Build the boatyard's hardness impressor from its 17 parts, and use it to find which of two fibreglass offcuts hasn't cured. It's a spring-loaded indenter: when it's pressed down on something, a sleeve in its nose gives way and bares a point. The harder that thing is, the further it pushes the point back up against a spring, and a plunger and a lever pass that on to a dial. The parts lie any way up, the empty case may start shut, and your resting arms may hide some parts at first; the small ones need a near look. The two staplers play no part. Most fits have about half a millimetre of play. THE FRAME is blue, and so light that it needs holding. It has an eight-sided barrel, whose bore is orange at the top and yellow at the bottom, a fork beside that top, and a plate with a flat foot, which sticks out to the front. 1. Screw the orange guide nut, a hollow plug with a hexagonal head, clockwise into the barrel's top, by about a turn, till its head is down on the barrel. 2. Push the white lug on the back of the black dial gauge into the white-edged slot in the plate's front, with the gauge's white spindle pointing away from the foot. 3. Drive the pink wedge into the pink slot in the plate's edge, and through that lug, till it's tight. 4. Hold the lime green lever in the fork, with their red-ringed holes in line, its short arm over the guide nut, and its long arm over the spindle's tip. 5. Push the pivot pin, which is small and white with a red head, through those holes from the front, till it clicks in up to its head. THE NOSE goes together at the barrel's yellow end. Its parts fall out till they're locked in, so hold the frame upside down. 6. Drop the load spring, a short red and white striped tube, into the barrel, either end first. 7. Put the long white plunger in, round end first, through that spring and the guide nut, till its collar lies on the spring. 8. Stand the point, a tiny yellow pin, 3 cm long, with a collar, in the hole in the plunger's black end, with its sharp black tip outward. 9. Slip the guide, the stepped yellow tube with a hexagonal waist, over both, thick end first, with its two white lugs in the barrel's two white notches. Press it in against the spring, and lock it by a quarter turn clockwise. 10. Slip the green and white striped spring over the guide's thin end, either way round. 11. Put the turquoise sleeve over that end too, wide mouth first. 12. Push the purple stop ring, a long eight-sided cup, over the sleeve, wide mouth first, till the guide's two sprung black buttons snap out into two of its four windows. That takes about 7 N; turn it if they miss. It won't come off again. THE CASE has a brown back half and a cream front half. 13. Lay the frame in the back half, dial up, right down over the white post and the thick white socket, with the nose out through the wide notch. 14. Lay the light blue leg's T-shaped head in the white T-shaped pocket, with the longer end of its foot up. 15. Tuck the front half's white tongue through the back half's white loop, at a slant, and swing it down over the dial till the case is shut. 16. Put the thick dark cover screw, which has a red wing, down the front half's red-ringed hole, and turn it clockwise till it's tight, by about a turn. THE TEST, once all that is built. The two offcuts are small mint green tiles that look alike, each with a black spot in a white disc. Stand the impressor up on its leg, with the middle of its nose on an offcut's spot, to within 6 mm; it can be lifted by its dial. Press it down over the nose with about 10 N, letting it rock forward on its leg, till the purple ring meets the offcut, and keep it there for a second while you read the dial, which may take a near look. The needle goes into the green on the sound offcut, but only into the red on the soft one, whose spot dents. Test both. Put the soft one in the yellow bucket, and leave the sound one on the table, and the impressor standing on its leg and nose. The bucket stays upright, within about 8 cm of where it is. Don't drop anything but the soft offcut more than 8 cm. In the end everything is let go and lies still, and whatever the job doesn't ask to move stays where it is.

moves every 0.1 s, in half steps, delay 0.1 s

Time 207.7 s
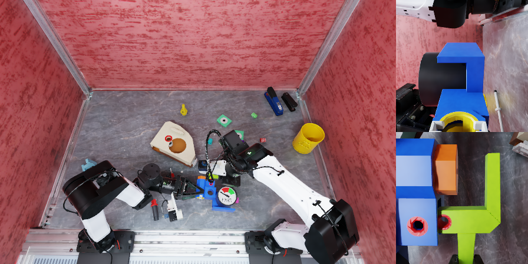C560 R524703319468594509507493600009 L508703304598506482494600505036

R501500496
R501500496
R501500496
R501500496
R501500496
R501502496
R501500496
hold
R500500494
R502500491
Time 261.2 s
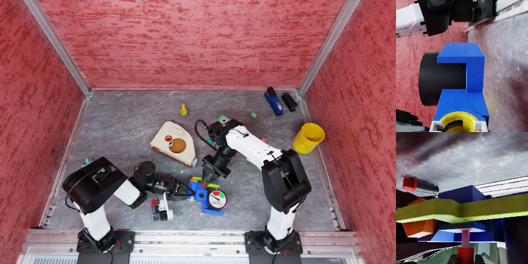C560 R508704311451567445580509440011 L500711304597512477488599500036

R498508499506500500490
R498506499506500500490
R498506499506500500490 L501496502
R498506499506500500490
R498506499506500500490
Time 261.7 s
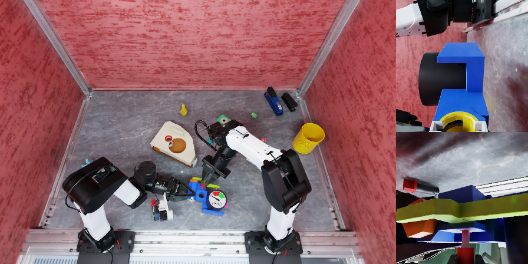C560 R508704311450567445579509440011 L500711304597512477487599500036

R500506500506500500490 L501496502
R498504501 L501496502
R499504502 L501496502
R499504502 L502496501
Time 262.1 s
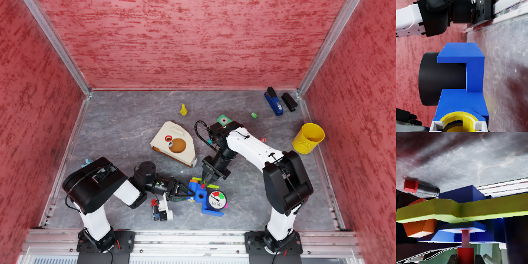C560 R508704311450568446579510439011 L500711303597512477487599500036

R501504502 L502496501
R501504502 L501496504
R504498507497498505490 L501496504
R507492510490498509490 L501496504
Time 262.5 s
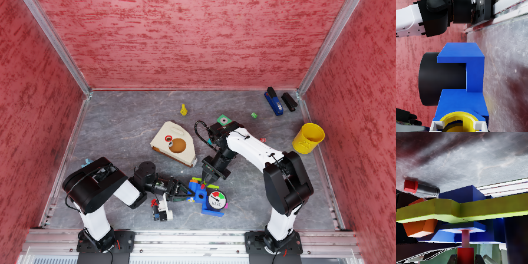C560 R508704311450568447579510439011 L500711303597512477487599500036

R507494509490498509490 L503496503
R504498507489500505490 L503498503
R501504504490500503490 L501500502
R501506502490500503490
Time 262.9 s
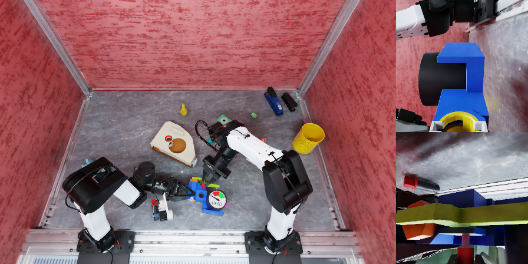C560 R508704311449567445580512441011 L500710304597511477489599503036

R501504502492502500490 L500508500
R501504502492502500490 L502508499
R501504502492502500490 L500506500
R501504504492502500490 L500506500
R501504504490504501490 L500506500
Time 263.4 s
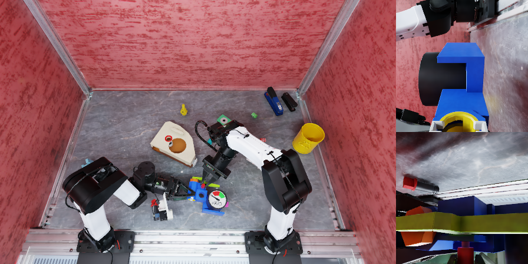C560 R508704311450567445580512442011 L500710304597511477490599503036

R501502504490504501490 L500506500
R500500500492502502490 L500504500
R500494500494502502490 L498504501
R500490500 L499504498
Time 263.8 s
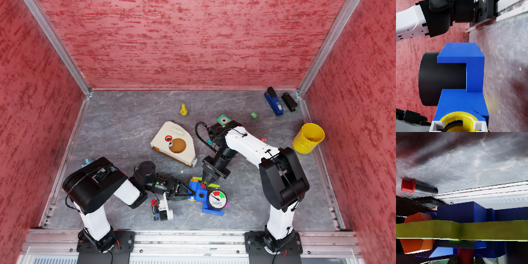C560 R508706311450566444580511441011 L500710304597511477489599502036

R500492500 L498504499
R499492498 L499504498
R499492498 L498504499
R499494498 L498504499
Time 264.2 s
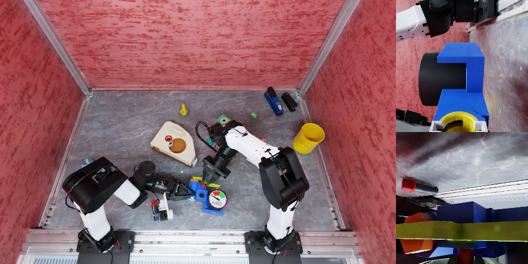C560 R508706312450565443580510441011 L500710304597511477489599502036

R499494498 L498504499
R499496498 L498504499
R499496498 L499504498
R499496498 L499506498
R499496498 L499506498
R499496498 L498504499
R499496498 L498504499
L498504499
L499504498
L499504498
L499504498
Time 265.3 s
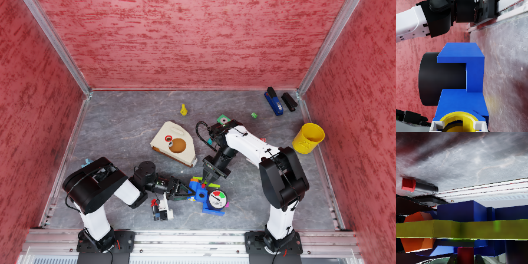C560 R508705311450565443580510441011 L500710304597511477489599502036

L498504499
L498504499
L498504499
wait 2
R501504504 L503492503
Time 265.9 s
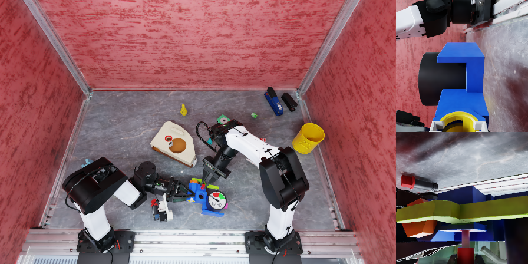C560 R508704311449563442579509440011 L500712303597513477487599499036

R501504504 L503492503
R501504504 L503492503
R502502508 L503488503507502494490
R505498509500498500490 L505484503509502493490
R505502511 L505482503510502493490
R505510509 L505480503510504491490
R504522505505496495490 L505476503512504490490
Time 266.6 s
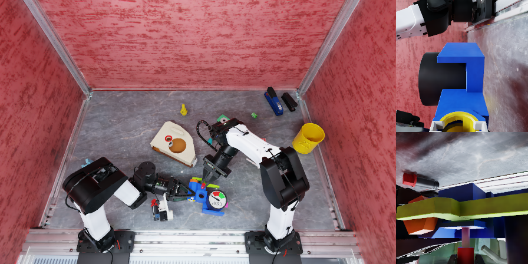C560 R509703312448563442579510440011 L500711304597512478488599501036

R501528502508496491490 L504472501514506490490
R501532504511496488490 L506470500515506487490
R504536505513496488490 L506466500519506486490
R507538509512496490490 L506460500520508484490
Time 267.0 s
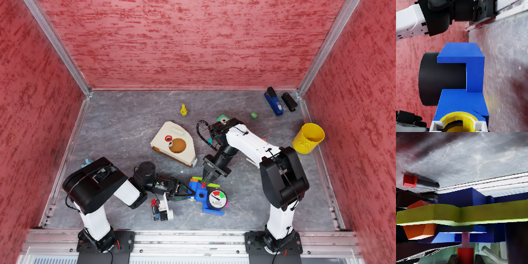C560 R508704312449564443579509440011 L500710304597512478489599502036

R507540510510496493490 L507456502522508483490
R509536510509496493490 L507456502522508483490
R509536510507496494490 L508456498524508483490
R508538506505494495490 L506454498524508483490
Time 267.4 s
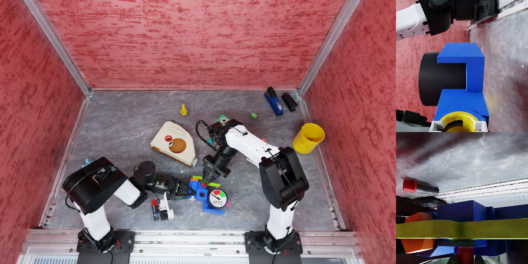C560 R508705312450566444580509440011 L501710304597511478489599503036

R505538505507494494490 L505456496524508483490
R505540503506494492490 L504456499524508483490
R505540503506496492490 L506456498524508483490
R503538503507496494490 L506456498524508483490
R505538505507496494490 L506456498524508483490
R505536505507496494490 L504454499524508481490
R505536505507496494490 L504454499524508481490
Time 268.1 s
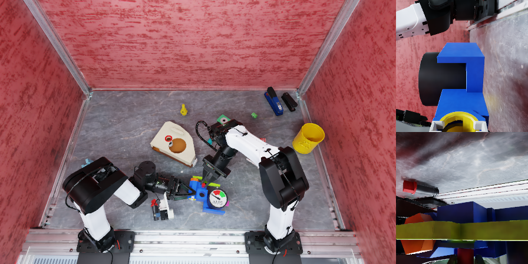C560 R508706312450566444580510440011 L501710304597511478489599502036

R505536505507496494490 L506456498524508483490
R506538507507496494490 L506456498524506483490
R506538507509496493490 L506458500522506483490
R507538509509494493490 L505460503522504483490
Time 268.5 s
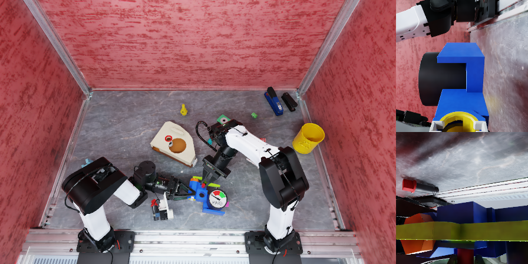C560 R508705312450565443579509440011 L500710304597511477489599502036

R507540509509494493490 L505462505522504483490
R505542509508494491490 L505464505522502483490
R505542509508494491490 L505464505522502483490
R505544511510494491490 L506466507521500486490
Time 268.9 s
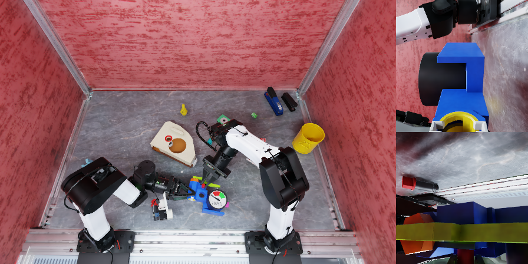C560 R508704311449564442579509440011 L500709304596510476490599503036

R506548513510494491491 L506468507521500486490
R506548513512494490491 L506470507519500486490
R506552513512494490491 L506472507519500486490
R506552513512494490491 L506474507518498489490
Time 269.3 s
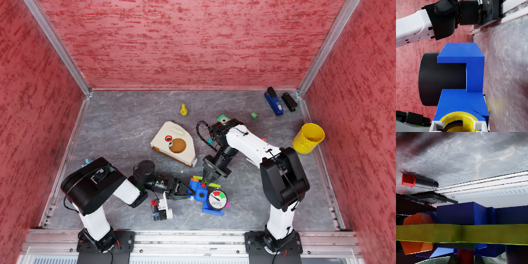C560 R508703311449564442579509439011 L500708303596509475491600504036

R506554513512494490491 L504476507518498489490
R506556513512494490491 L504476507518498489490
R506556513512494490490 L504478507516498489490
R506558513509494489491 L504478507516498489490
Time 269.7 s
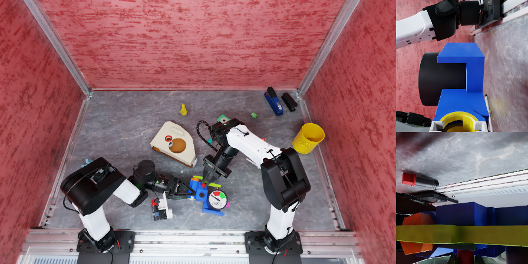C560 R509703311448564443579509439011 L500707304596509475492600506036

R506558513509494489490 L504478507514498490490
R506558513509494489491 L504480505514498490490
R505560511511492488491 L504480505514498490490
R505560511511492488490 L504480505512498490490
R503552510510494491491 L501490504507496494490
R502546508508494491491 L499498504501496498490
R500546508508494491491 L499500504
R500542508509494493491 L499506502498494501490
R498538509509494495491 L499512502495494504490
R496534507507496496491 L496518501491494507490
R496534507507496496491 L496522501490492507490
R495530505505496496491 L494526502486492510490
R495528505505496496491 L494532500484492511490
R495528505505496496491 L494532502484492511490
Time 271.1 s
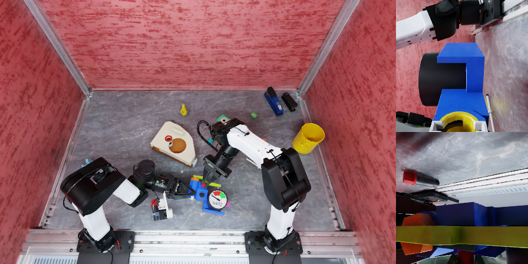C560 R509702311448563443579509439011 L501707304596509475493599507036

R495530505505496496491 L494532500484492511490
R495530505505496496491 L494532500484492511490
R495530505505496496491 L494532500483492513490
R495530505505496496491 L494532500483492513490
R495530505505496496491 L494534500483492513490
R495532505505496496491 L494534500482492511490
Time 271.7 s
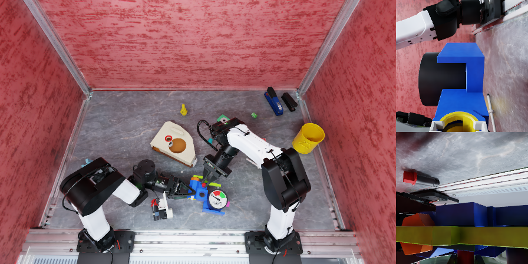C560 R509702311448563442579509439011 L501707304596509475493599507036

R495532505505496496491 L494534500482492511490
R495532505505496496491 L494534500482492511490
R495532505505496496491 L494534500482492511490
R497532505505496496491 L498518499491496507490
R495532505505496496491 L500502500498500501490
R495532504505496496490 L499504498
R495532504505496496490 L498508499497498503490
R495532504505496496490 L498510501495498504490
R495532504505496496491 L498510499495498504490
R495532504505496496491 L498512499493498504490
R495532504505496496490 L498514499493498504490
R495532504505496496490 L496516499491496507490
R495532504505496496490 L496518499491496507490
R497534503505496496490 L496520499490496507490
R497534503505496496490 L496520499490496507490
R495532504505496496490 L496522499490496507490
R495532504505496496490 L496524499488496508490
R495534504505496496490 L496526499488496508490
R495534504505496496490 L496526499486494510490
R495532504505494496490 L494528500486494510490
R495532504505496496490 L493530498484494511490
R495534504505496496490 L493532498484494511490
R497534503505496496490 L493534498482494511490
R495534504505494496490 L493534498482494511490
R495534504505494496490 L493534498482494511490
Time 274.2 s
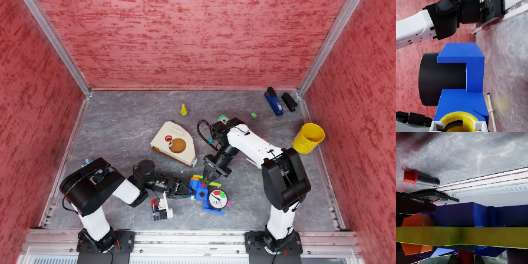C560 R509702311448563443579509439011 L501707304597509475493599508036

R495534504505496496490 L493532498482494511490
R495532504505496496490 L493534498482494511490
R497532503505496496490 L493532496482496511490
R496532501505494496490 L493530496482498511490
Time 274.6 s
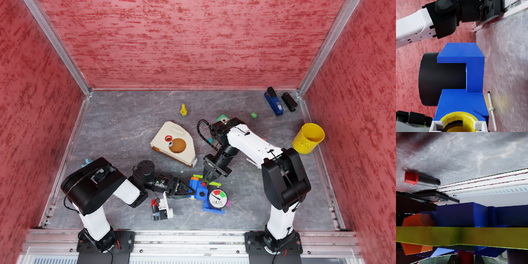C560 R509702312448564443578510439011 L501707304597508477494599509036

R496530501503496497490 L492528494480498512490
R498528499503496497490 L494526493482500511490
R498522499 L494522493484500511490
R500516500 L496516495486500508490
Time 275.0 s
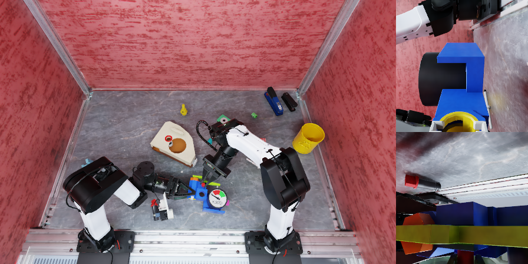C560 R508704312448564443579510439011 L500709304597509478492599507036

R501512502 L497514497488500508490
R501512502 L497514497488500508490
R501512502 L497512497490500507490
R501508502 L497510497491500507490
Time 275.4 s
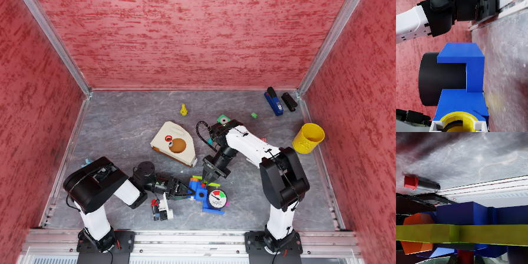C560 R508705312448564443579510439011 L500710304597510478491599505036

L499506496493500504490
L499504498
hold
hold
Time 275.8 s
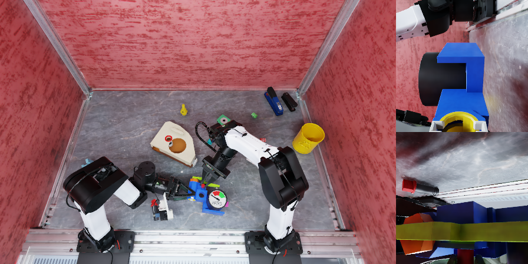C560 R508706312449565443580510440011 L500710304597511478489599503036

R500498500500500500514
R500498500500500500513
R500496500498500501511
R501492498
R501490498494502502500 L499496498508502498490
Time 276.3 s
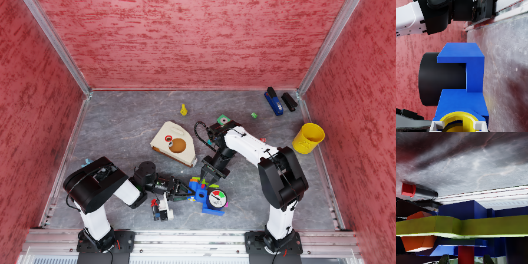C560 R508707312451567444581510442023 L500711304597512478487599498036

R501490498 L499496498508502498490
R499490496 L499496498508502498490
R497490497 L499498498506502498490
R501484502
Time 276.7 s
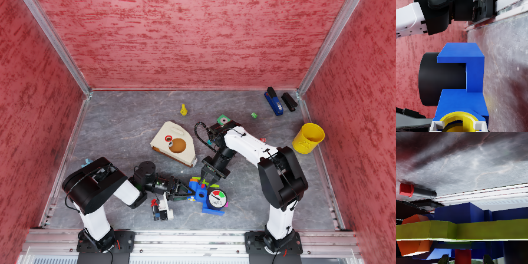C560 R508707311451567443581509442023 L500711304597512478488599500036

R504480507
R510470514
R518464518
R525452522
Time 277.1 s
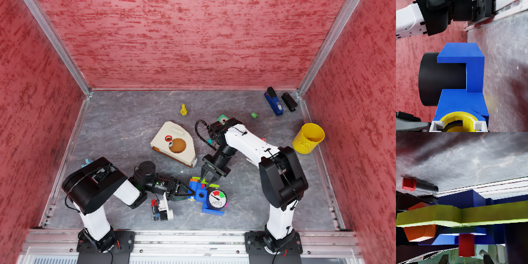C560 R509703313450566443580509441023 L500711304597512478488599501036

R534444524
R529460513
R521480500
R515496487496496495500
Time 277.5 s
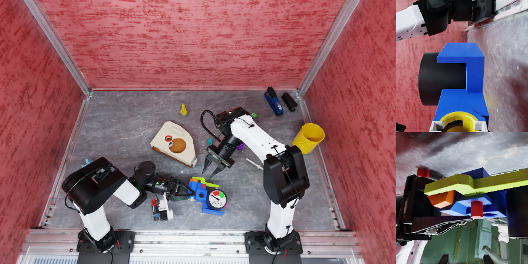C560 R511696318448565445579512440023 L500711304597512478488599501036

R512502490496496495500
R510502493498496494500
R509504495
R507502496
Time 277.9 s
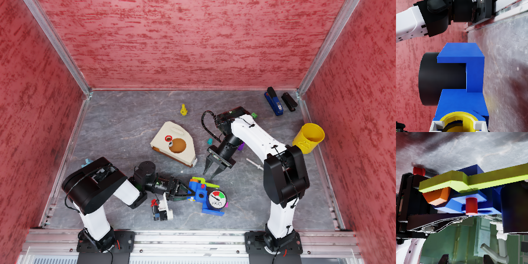C560 R512695317449565444580511440023 L500711304597512478488599501036

R507500496
R505498495
R503498495
R503496495
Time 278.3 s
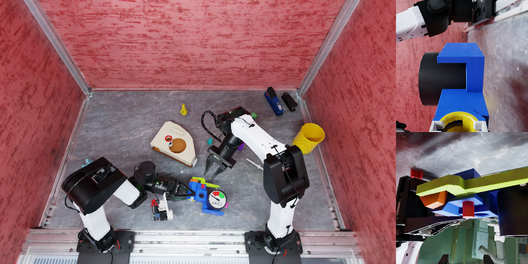C560 R513696317450566444580510441023 L500711304597512477488599501036

R501496496
R501496496
R503496495
R502496493
R502498493
R502498493
R502498493
R502498493
R502498493
R502498493
R503498495
R503498495
R502498493
R502498493
R510498507506502498500
R519498522514504498500
R534500540527508494500
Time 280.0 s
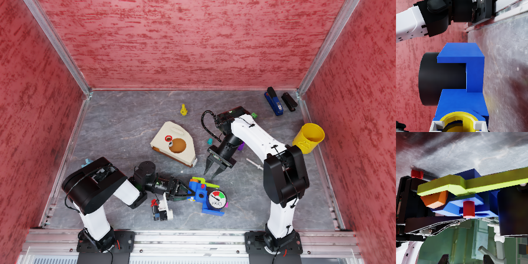C560 R513696317450566444580511441023 L500711304597512477488599501036

R545500556539512491500
R552506566547516482500
R551512577554518476500
R549524590554520470505
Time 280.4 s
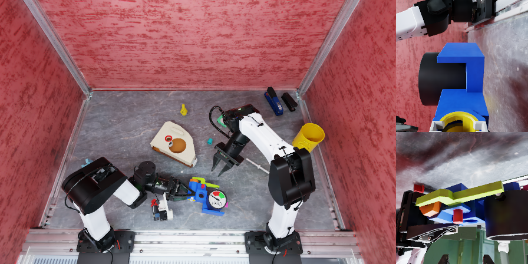C560 R521696321454574451578507437023 L500711304597512477488599501036

R544534604553520468505
R543538615555524468500 L504498499486498502490
R541536623557524465500 L506496498471498506490
R543530629559526465500 L508492500459496510490
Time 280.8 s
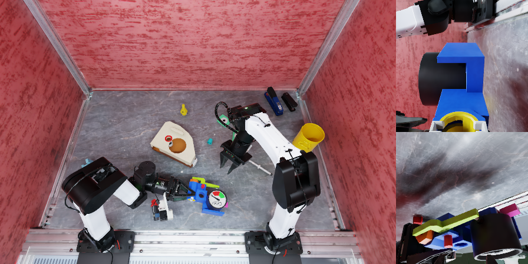C560 R529699325467585460573497432027 L500711304597512477487599498036

R542526634559528466500 L511490501455496509490
R544520639561530466500 L513490501451496510490
R545516641561532466500 L513492501449496512490
R543514644561532466505 L513492501449494512490
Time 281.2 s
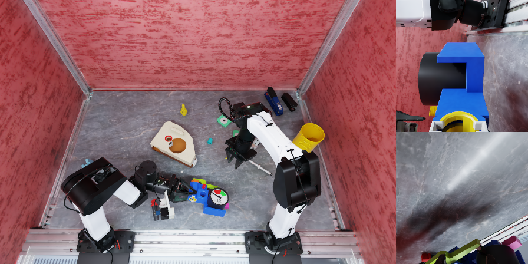C560 R537702332482594472564489424027 L501709304596511476483596476036

R543514644561532466505 L511492501448494513490
R546512645561534466500 L511492501448494513490
R546510645561534466500 L512492505448494513490
R546502647563536467500 L514490504448494513490
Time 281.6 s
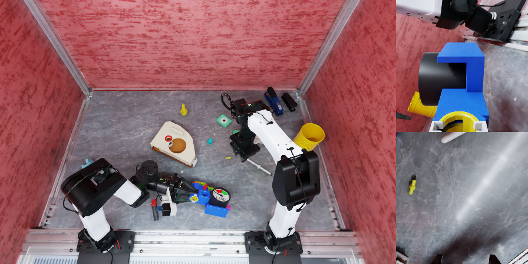C560 R545704340499599483551486415032 L502708303596511475478585453036

R546498647563536467500 L514490504449494512490
R548494646563536467500 L513490502449494512490
R550494646563536467500 L514490504449492512490
R552502645561536466505 L514490504448492515490
